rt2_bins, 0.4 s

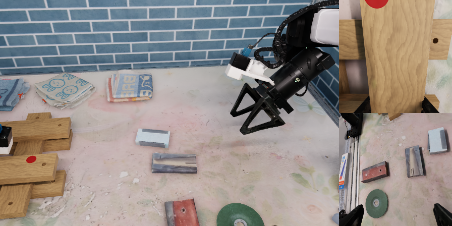R 309 -171 162, -23 71 -66, 93 -4 -37, 93. L 243 375 82, 2 -17 -99, -99 -10 0, 58. Camera -124 1 561, 75 -4 -66, -3 -100 3

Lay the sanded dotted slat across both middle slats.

0 128 128 128 128 128 128 0 129 124 118 122 126 128 207
